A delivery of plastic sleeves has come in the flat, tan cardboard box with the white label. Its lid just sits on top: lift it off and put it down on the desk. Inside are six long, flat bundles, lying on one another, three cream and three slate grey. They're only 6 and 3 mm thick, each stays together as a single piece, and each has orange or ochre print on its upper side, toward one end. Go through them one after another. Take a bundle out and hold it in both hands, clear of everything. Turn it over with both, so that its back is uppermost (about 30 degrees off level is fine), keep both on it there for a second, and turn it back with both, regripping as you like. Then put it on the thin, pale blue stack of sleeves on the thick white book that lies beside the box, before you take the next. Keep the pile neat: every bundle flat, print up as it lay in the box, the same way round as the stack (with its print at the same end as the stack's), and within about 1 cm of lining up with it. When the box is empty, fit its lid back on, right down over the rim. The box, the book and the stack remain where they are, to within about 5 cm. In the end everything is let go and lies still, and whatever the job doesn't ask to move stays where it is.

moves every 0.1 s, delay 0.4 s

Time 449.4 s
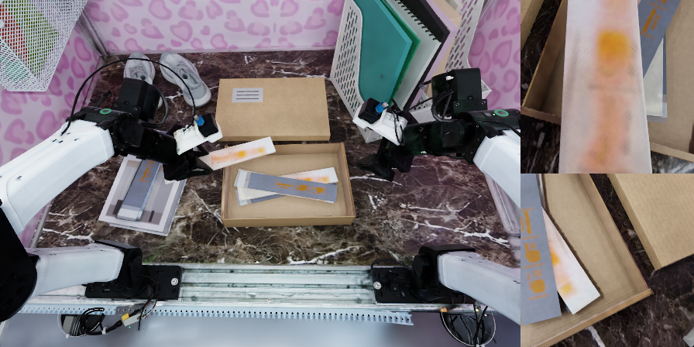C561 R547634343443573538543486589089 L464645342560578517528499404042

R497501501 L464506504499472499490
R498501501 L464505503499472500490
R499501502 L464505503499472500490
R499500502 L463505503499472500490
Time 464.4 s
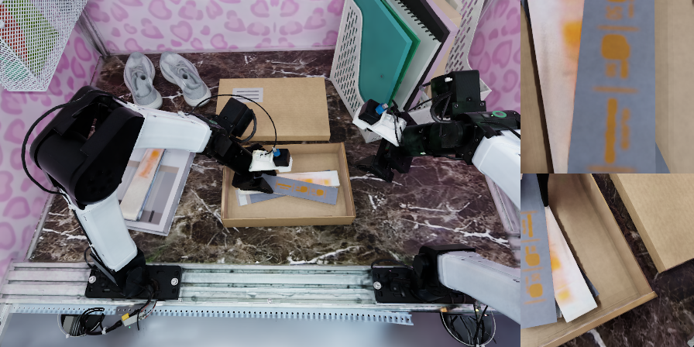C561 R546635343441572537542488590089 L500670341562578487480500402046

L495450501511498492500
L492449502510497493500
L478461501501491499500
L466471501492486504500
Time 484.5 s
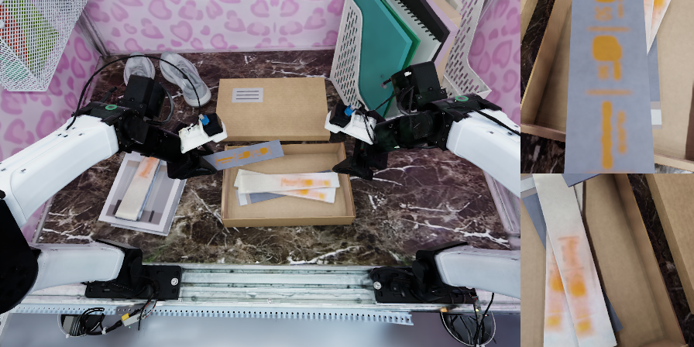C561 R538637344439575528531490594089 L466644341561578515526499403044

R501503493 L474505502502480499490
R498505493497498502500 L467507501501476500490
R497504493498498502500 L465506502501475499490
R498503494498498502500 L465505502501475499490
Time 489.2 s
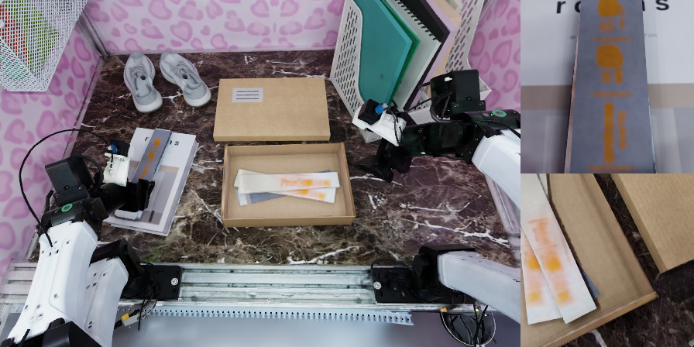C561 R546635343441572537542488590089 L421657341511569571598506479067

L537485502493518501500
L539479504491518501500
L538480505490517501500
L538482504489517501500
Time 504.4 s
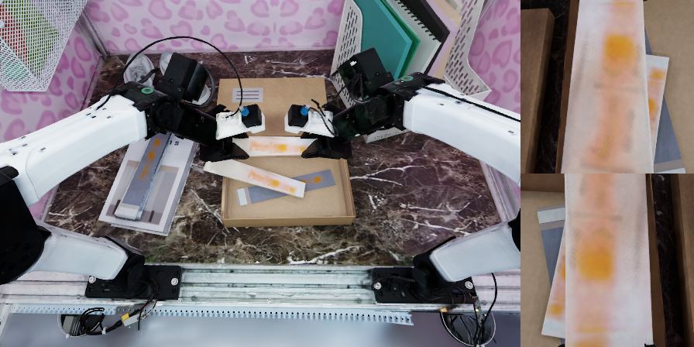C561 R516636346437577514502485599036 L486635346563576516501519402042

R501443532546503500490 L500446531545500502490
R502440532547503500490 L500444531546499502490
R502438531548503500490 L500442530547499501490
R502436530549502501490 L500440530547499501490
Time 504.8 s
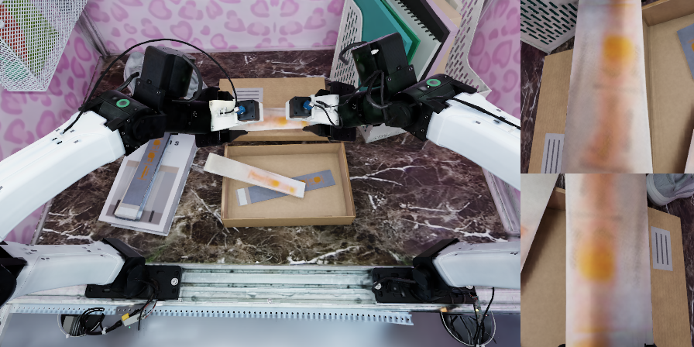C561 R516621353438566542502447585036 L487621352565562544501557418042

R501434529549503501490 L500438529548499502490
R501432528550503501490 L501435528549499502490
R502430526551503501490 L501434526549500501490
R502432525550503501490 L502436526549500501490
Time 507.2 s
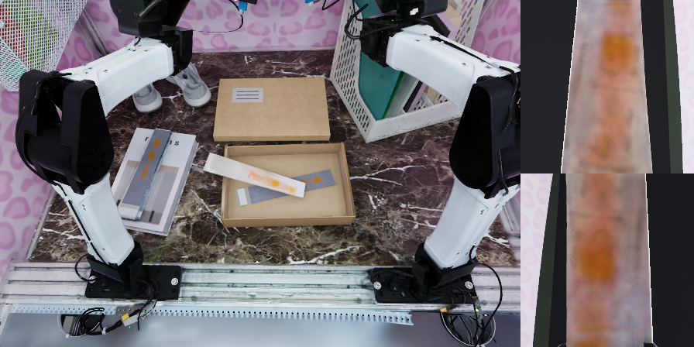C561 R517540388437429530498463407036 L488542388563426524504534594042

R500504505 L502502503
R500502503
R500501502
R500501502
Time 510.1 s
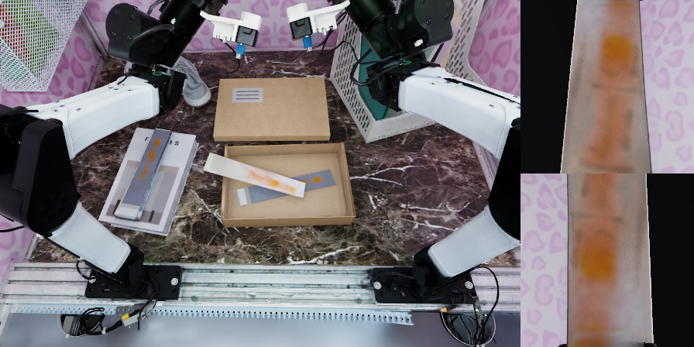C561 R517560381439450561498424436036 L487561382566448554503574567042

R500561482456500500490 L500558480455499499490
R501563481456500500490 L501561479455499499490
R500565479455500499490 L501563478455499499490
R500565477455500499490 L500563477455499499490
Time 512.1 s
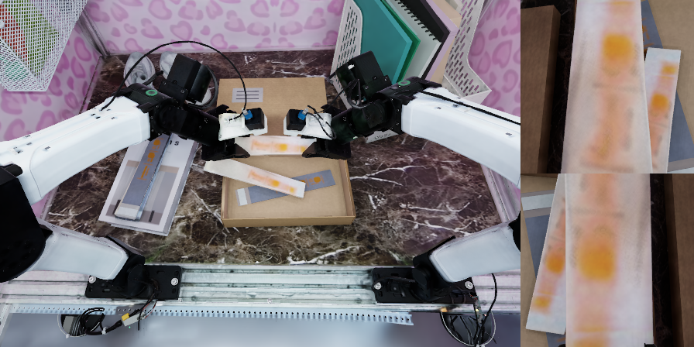C561 R517641346441580512503487599036 L487639347561578513499517401042

R497490502499501504490 L500494502498499497490
R497490502499501504490 L500494502499499497490
R497490503500501504490 L500494502499499497490
R497491503500501504490 L500495503500499497490
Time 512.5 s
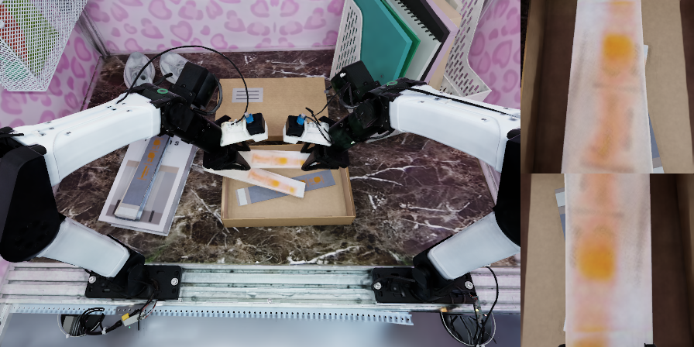C561 R517646342441580499502503600036 L487645343561579500499500400042

R497491503500501504490 L500495503500499497490
R497491503500501504490 L499495503500499497490
R497492503501501504490 L499496503
R497493503501501504490 L500497502
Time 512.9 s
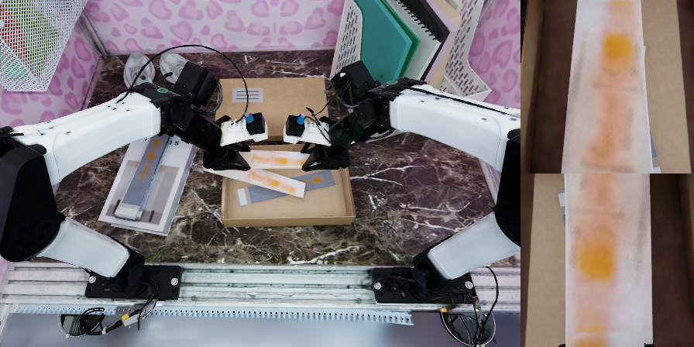C561 R517646342441580498502504600036 L487644343561579499499500400042

R497494502501501503490 L500499502
R497495502501501503490
R497495502501501503490
R497495502
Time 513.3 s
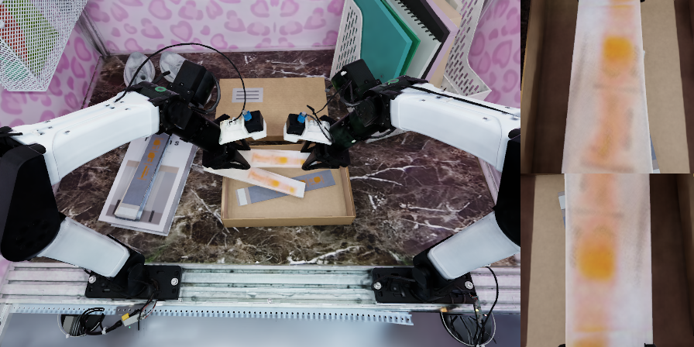C561 R517645342440580498502505600036 L487643343563578499499499400042

R497495502
R497495502
R497496502
R497496502
R497497502
R497497501
R497498501
R497498500
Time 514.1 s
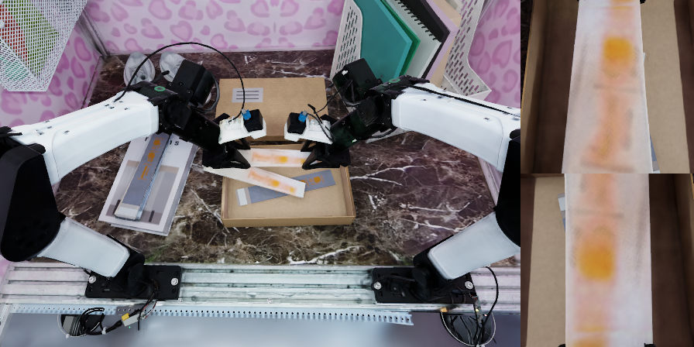C561 R517645342439579498503504600036 L487643343564577499499499400042

R497498500
R497498500
R497498500
R497498500
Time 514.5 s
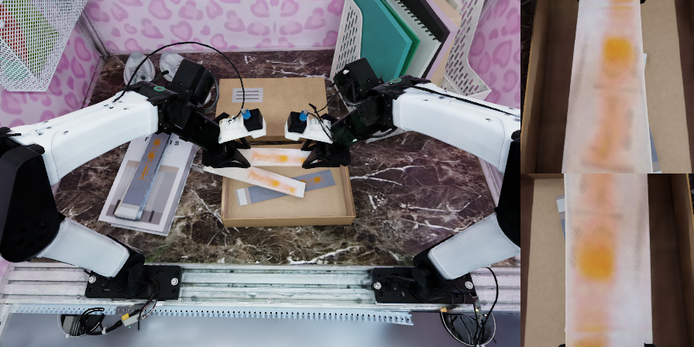C561 R517644343439579499503504600036 L487643344564577499500500400042

R498498500
R498499500
R498499501
R499499500
R499499501
hold
R499498500
R499499500
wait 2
R499499500499500500540
R499499500500500500540
R503503498501497497540 L499501499502503500490
R511514493501495491515 L500500497503507500490
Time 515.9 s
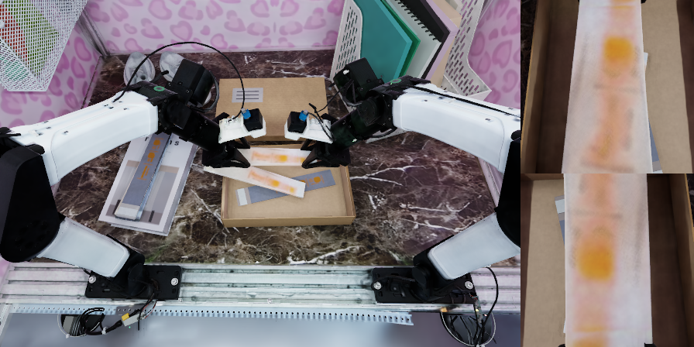C561 R517644343439579499503503600036 L487643344563577500500500400042

R514518492501495489508 L500500496504508500490
R514518492501495489500 L501500496503508500490
R513517493501495490500 L501500496503507500490
R511515494501495491500 L501500496502506500490
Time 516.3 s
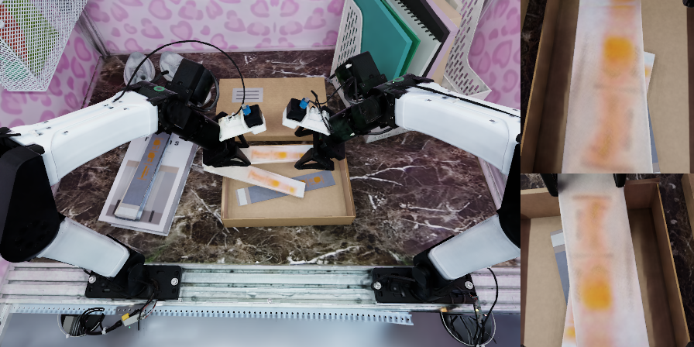C561 R513639345431572502508505600085 L487643345563578501507496400042

R522508496503501494500 L486500497501501499490
R533500498505507497500 L471500497501497499490
R540494498507512500500 L460500496500493498490
R545487500509515502500 L463498494501489498490
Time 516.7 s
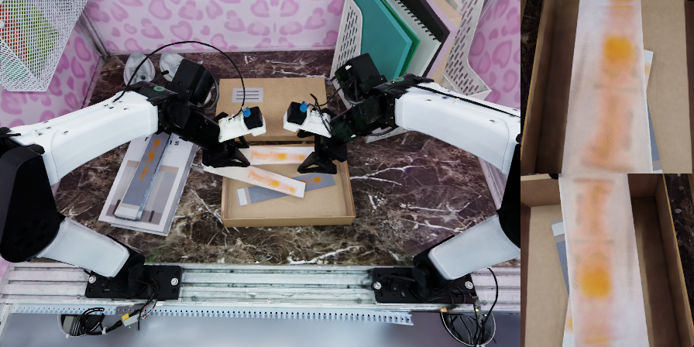C561 R515641344434575501507505600089 L486643345562578501504498400042

R543485501509516503500 L471496493502487497490
R541488502508515502500 L478497493501486497490
R541490502507515502500 L478498497501483497490
R541490500507515502500 L476498501502481497490
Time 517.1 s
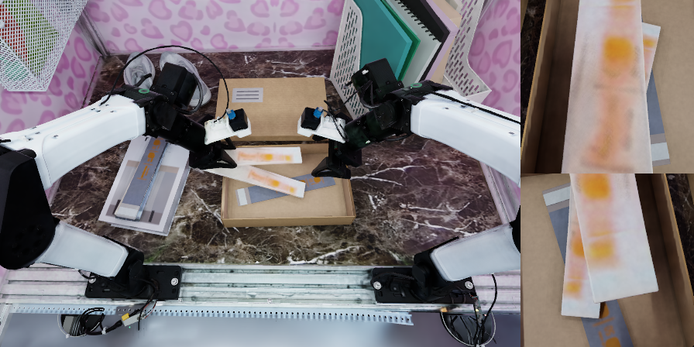C561 R524642343438578509514501599089 L477645345562579505509499400042

R540491499506515502500 L475499502502480498490
R525495497504509502500 L471500502502477498490
R511499496502503502500 L466501503502474499490
R501503495 L462502502502471499490
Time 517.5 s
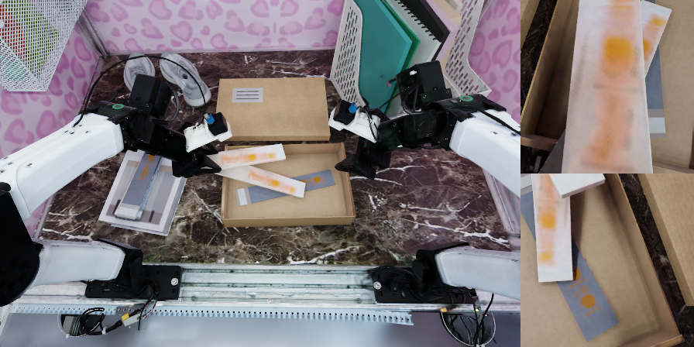C561 R540636344440575530535491593089 L468645342562577514524499403042

R499504495 L460502502502470499490
R498502496 L460502502502470499490
R498502496 L459503502502469499490
R498500498 L459503502502469499490
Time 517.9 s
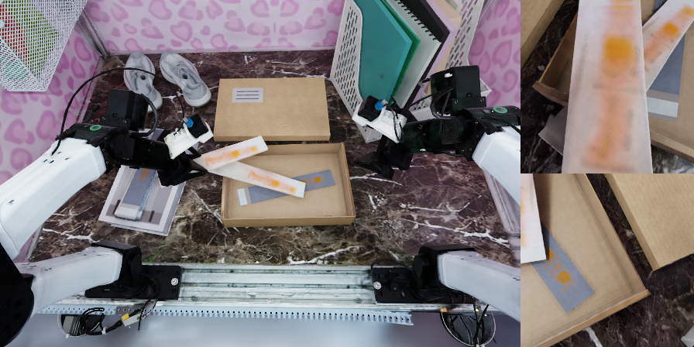C561 R546635344443573538543487589089 L459645342558576529545499411042

L459503502502469499490
R500498501 L458503502502470499490
R500498501 L458504501502470499490
L457504500501470499490
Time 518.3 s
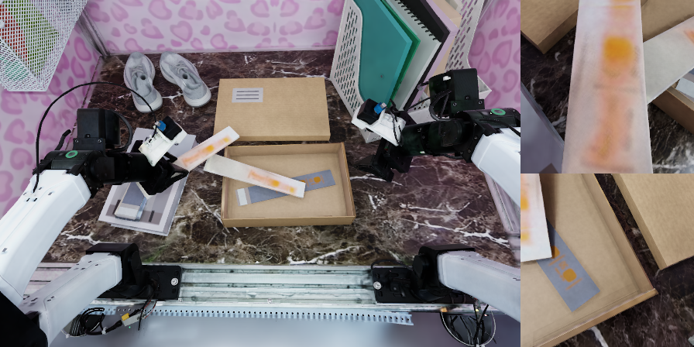C561 R546636343442573536542489590089 L447646341548575546569500428042

R500499502 L458504499501470499490
L460509499502472500490
L466514498503475500490
L473514500504481501490
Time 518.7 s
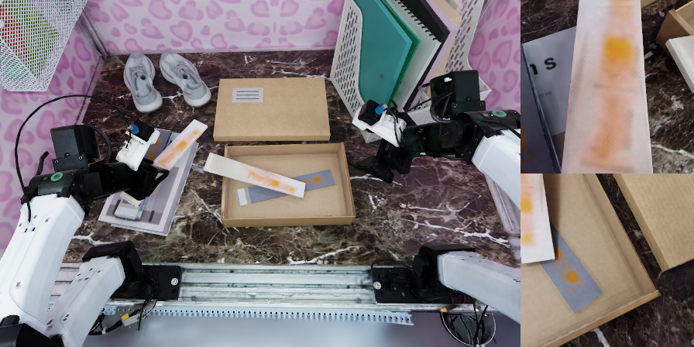C561 R546635343441572536542489590089 L436647342535573558586500448042

L481511504506487502490
L487509507507492503490
L490509507507494503490
L490506508508495504490
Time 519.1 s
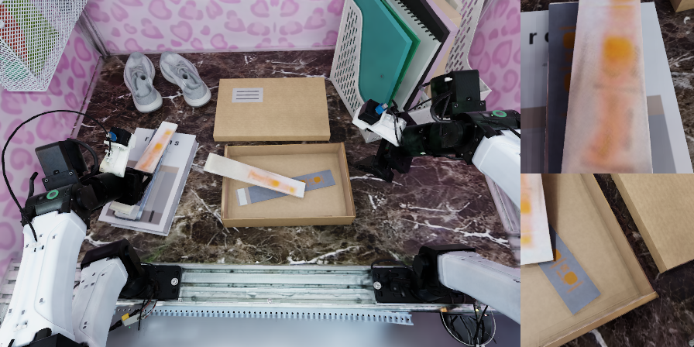C561 R546635343441572537542488590089 L426651340520573565596499471042

L490503508508496504490
L491501508507496504490
L491501508504496502490
L492501507500496501490
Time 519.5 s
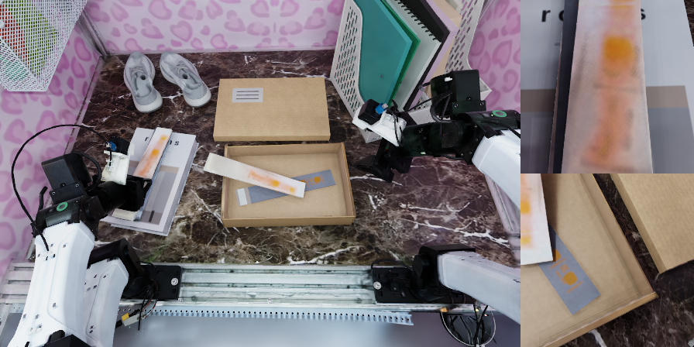C561 R546635343441572537542488590089 L424657340517572568597499477042

L493503506498496500490
L493501506499496500490
L493499504500496501490
L494499502500496501490
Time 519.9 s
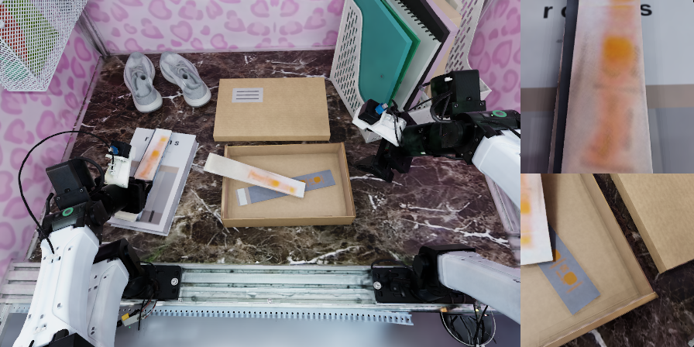C561 R546635343441572537542488590089 L423659340516571569597500477042

L494499502500496501490
L494499502500496501490
L494499502500496501490
L495499502500497501490
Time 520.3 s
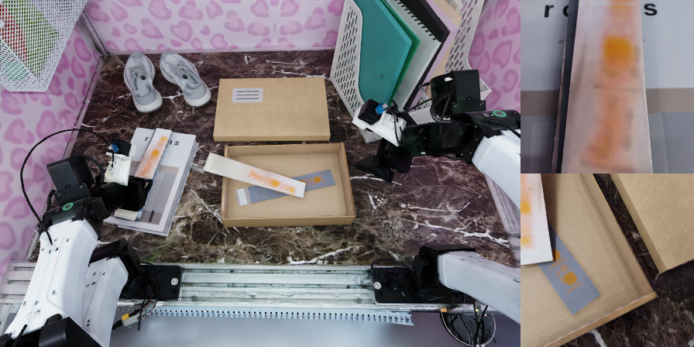C561 R546635343441572537542488590089 L423659341516571568597500477042

L496499501
L497499501
L498499500
hold
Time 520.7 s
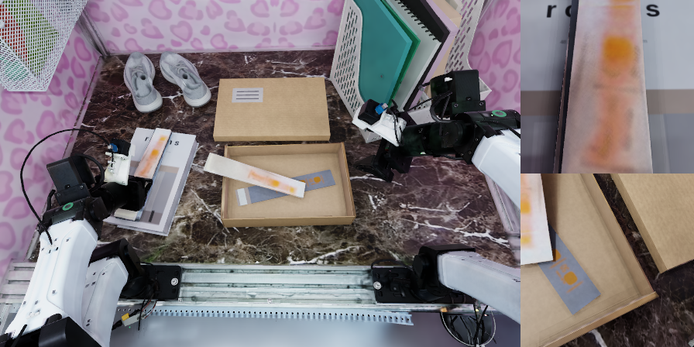C561 R546635343441572537542488590089 L422659342515571569598500479042

hold
hold
L500499500500500500526
L500499501500500500527
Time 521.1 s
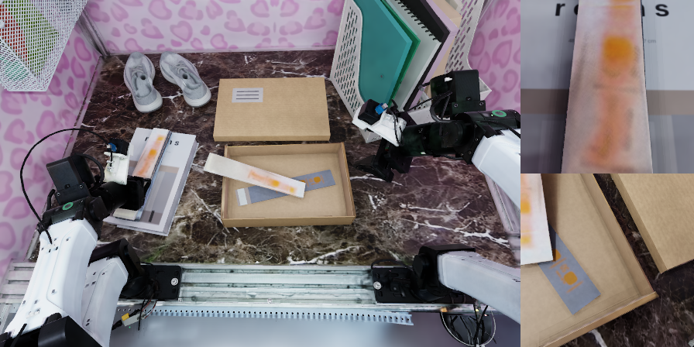C561 R546635343441572537542488590089 L421659342513572568598500480042

L500499500500500500520
hold
L501499501
L501498501
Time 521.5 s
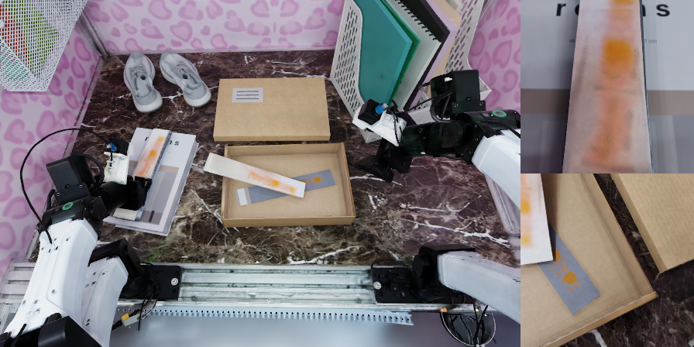C561 R546635343441572537542488590089 L421659342513572568598501481067

L501491502509501503500
L500483502516501506500
L501478501522501508500
L502480500523501509500
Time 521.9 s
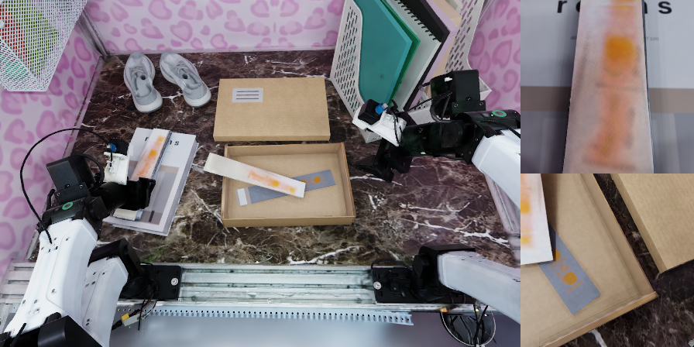C561 R546635343441572537542488590089 L421659342513572568598500481067

L512486499513507507500
L521491500502513506500
L530493500493518505500
L532488502489521507500
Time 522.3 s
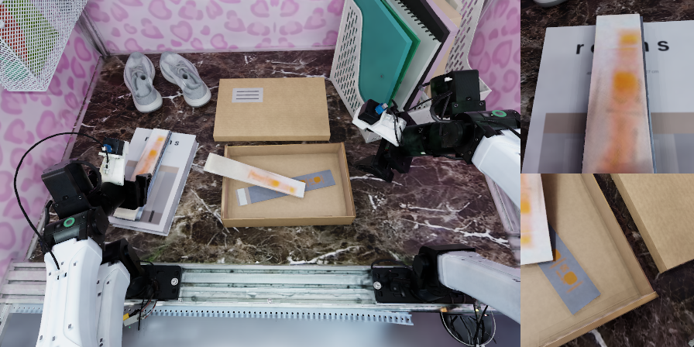C561 R546635343441572537542488590089 L421651343508558581598512483067

L531486502488521508500
L531489501486521508500
L530491499486521508500
L530491499486521508500
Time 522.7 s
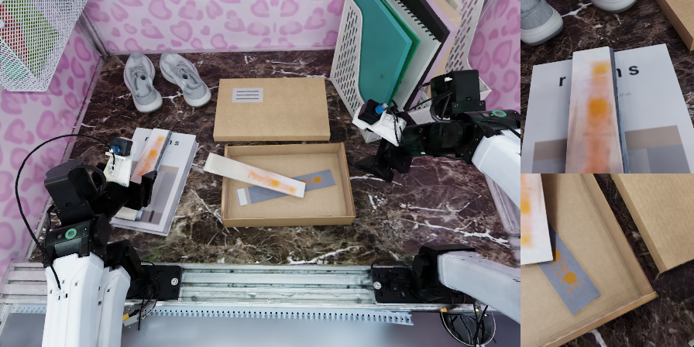C561 R546635343441572537542488590089 L428646342516555582594517470067

L530492498486521509500
L530492497486522509500
L530492496486522509500
L530493496486522508500
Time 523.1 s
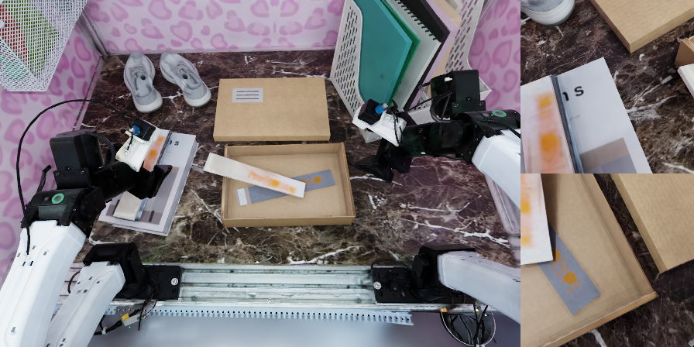C561 R546635343441572537542488590089 L439640344531566568583517446067

L531495495487523509500
L532498494488524509500
L532501493490526509500
L532500493493526508500
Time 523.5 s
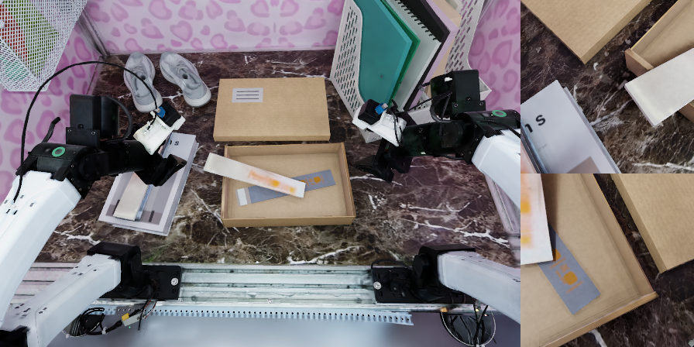C561 R546635343441572537542488590089 L450635344539577551566514427067

L532502493494527508500
L533502493494528508500
L533502494494528508500
L533502494494528508500
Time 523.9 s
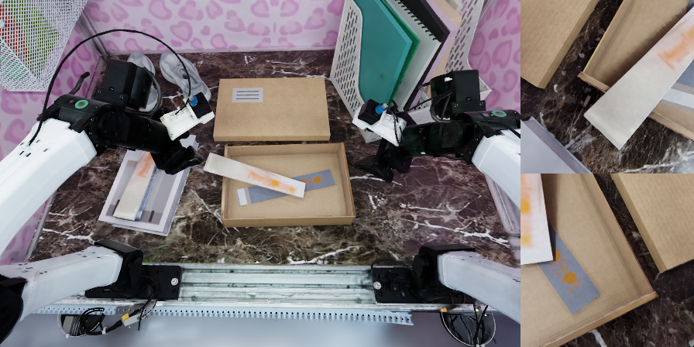C561 R546635343441572537542488590089 L461633345542585531545510411067

L533502493494528507500
L532503492493529507500
L531503491493528508500
L530503490492528508500
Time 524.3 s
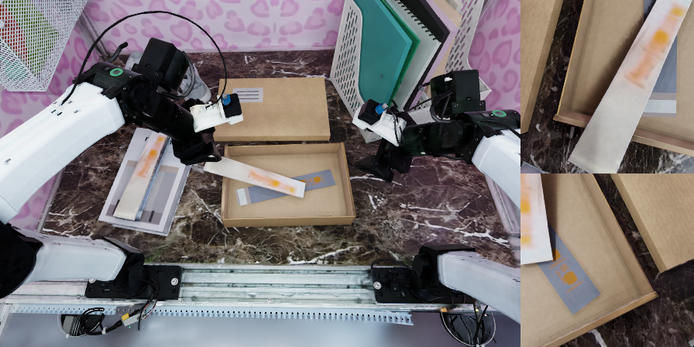C561 R546635343441572537542488590089 L473632346542589516519509402067

L518504487493521506500
L505505486494513504500
L496506485494507503500
L496505487495504502500
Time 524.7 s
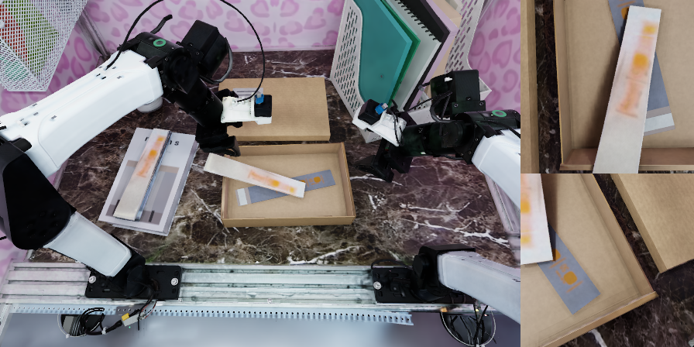C561 R546635343441572537542488590089 L485631347538592504492507401067

L498504490495503501500
L498504491496502500500
L499503493496502500500
L500503494497501500500
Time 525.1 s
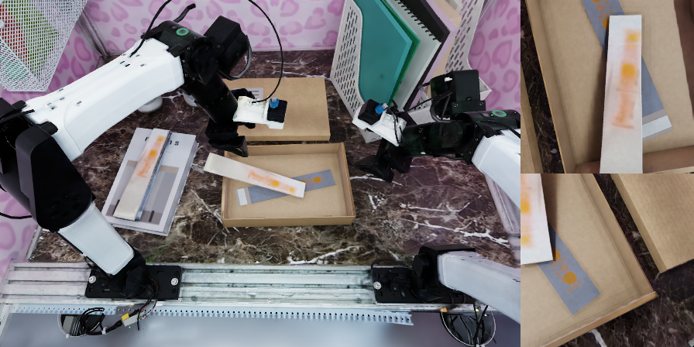C561 R546635343441572537542488590089 L488631346534594497479505402067

L500503495
L500503497
L500503498
L500503499
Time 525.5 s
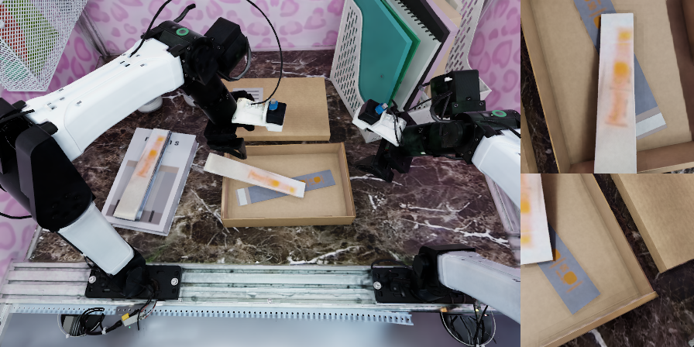C561 R546635343441572537542488590089 L487631345534594495477503403067

L500503499
hold
hold
hold
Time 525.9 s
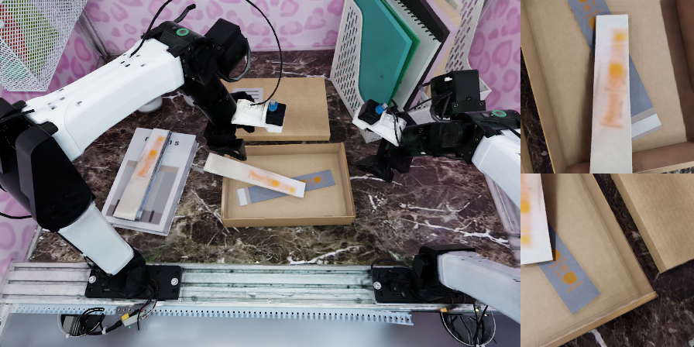C561 R546635343441572537542488590089 L487631344534594494477502403067

hold
hold
L498514502502500497500
L495529503503500494500
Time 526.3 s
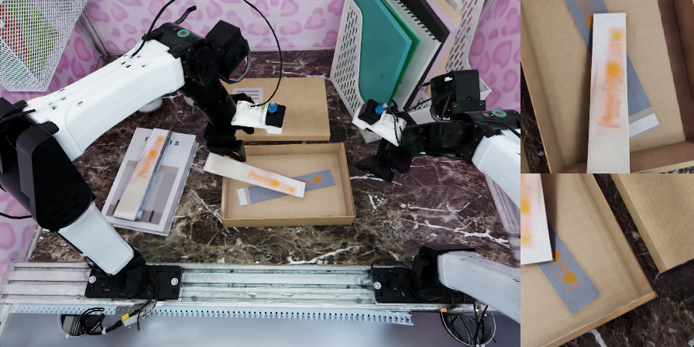C561 R546635343441572537542488590089 L487632344534594493477501403067

L493533504504500492500
L496527510509500488500
L500522516513500485500
L502519516513501486500
L504517517509501489500
L507513517506501493500
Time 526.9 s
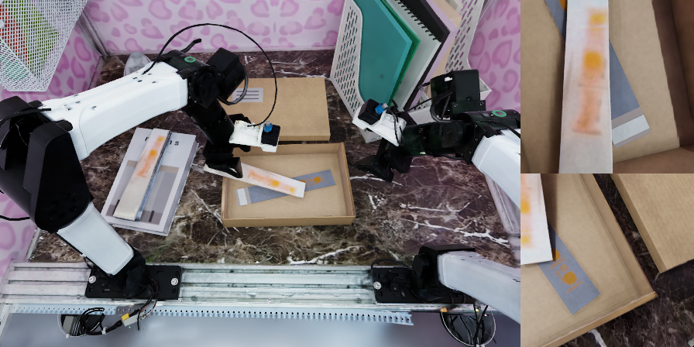C561 R546635343441572537542488590089 L484645340533594488478495403067

L506512515503501495500
L504512510
L501512506499501499500
L500510505499501500500
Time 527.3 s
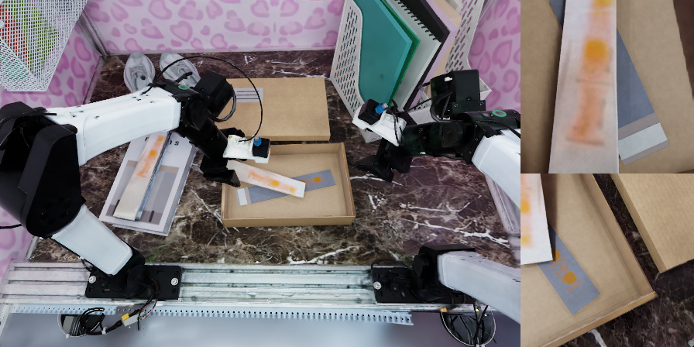C561 R546635343441572537542488590089 L483655342542591493478502402067

L500509505499500500500
L500508506499500500500
L500505506
L500505506499500500500
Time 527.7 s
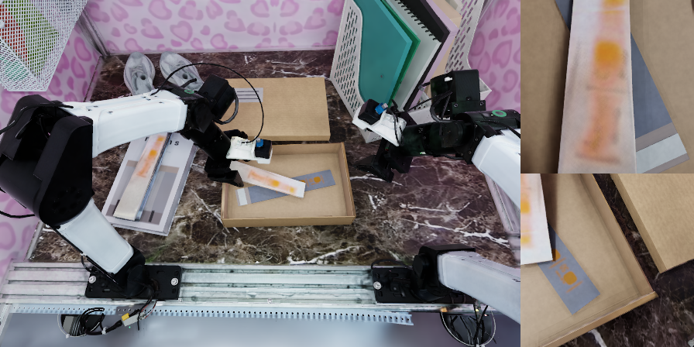C561 R546635343441572537542488590089 L483660343542590491477500403067

L500505506
L500504506499500500500
L501500507
L501497507
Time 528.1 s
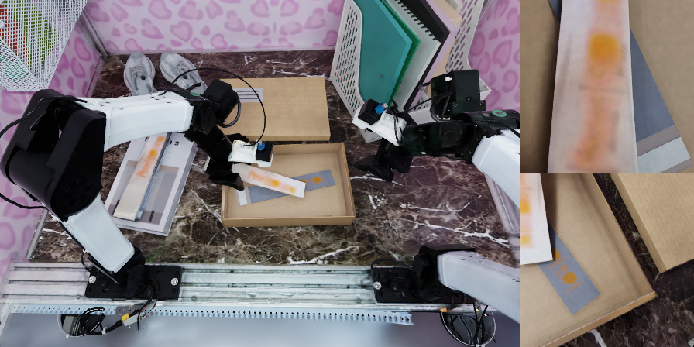C561 R546635343441572537542488590089 L483663343540591488477497403067

L501495508
L502494508
L502494508
L501495507
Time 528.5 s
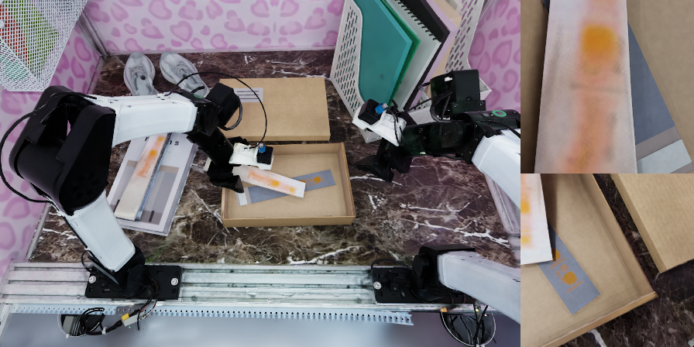C561 R546635343441572537542488590089 L483666342538591485477494403067

L501497504
hold
hold
hold
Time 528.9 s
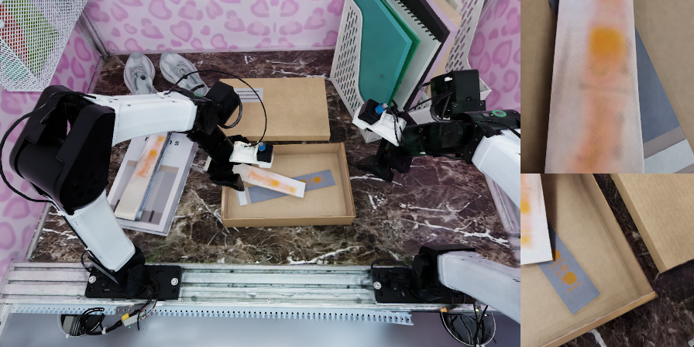C561 R546635343441572537542488590089 L483665344540591487477495403067

L500500500500500500495
L500500500500500500495
L500500500500500500492
L500500500500500500492
L500500500500500500492
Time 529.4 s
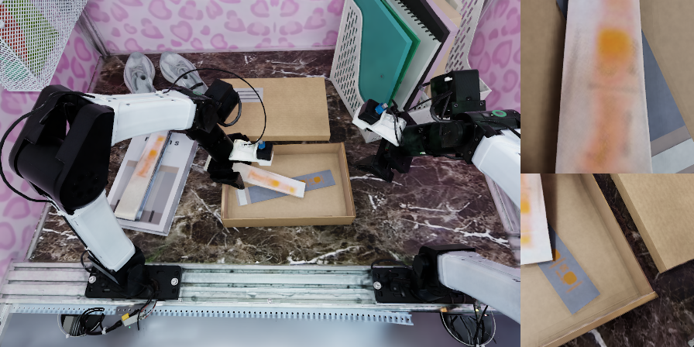C561 R546635343441572537542488590089 L483665344540591487477496403067

L500500500500500500492
L500500500500500500492
L500500500500500500492
L500500500500500500492
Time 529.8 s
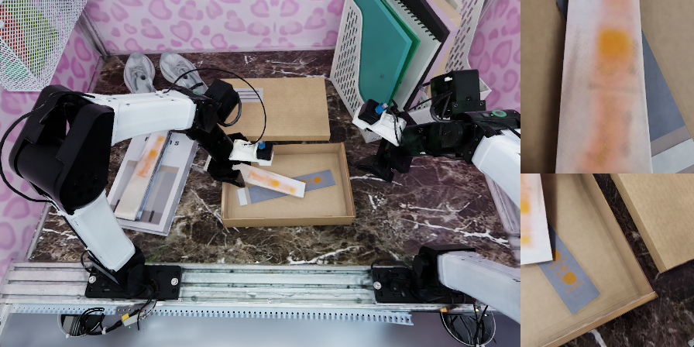C561 R546635343441572537542488590089 L483665344540591487477496403056

L500500500500500500492
L500500500500500500492
L500500500500500500492
L500500500500500500495
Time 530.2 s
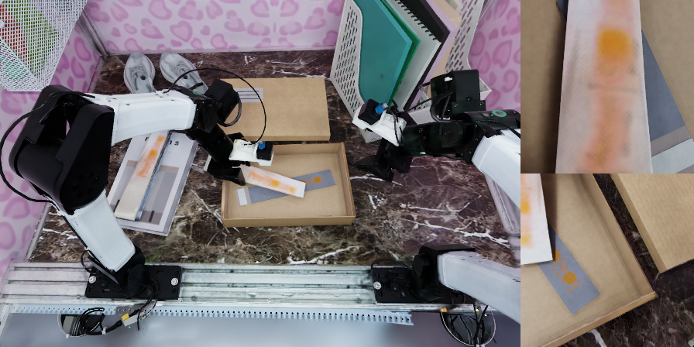C561 R546635343441572537542488590089 L483665344540591487477496403045

L500500500500500500495
L500494500502500499506
L500489500503500498500
L499471500508499495500
